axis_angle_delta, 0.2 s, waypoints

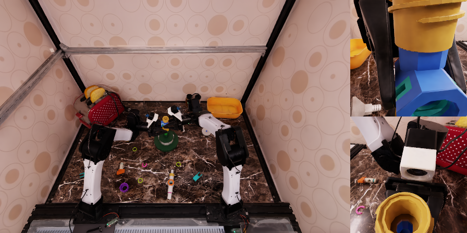R 398 -10 187, -7 97 -24, 100 7 2, 31. L 400 -6 139, -9 -100 -4, -100 9 1, 35. Camera -131 -52 878, 64 -1 -77, -1 -100 1

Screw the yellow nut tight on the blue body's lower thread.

right position: 0.8 0.2 0.1; rotation: -0.35 0.25 -0.90 3.7; gripper: 2.0
left position: 0.5 0.1 0.2; rotation: -0.10 -0.19 0.98 3.4; gripper: 2.4
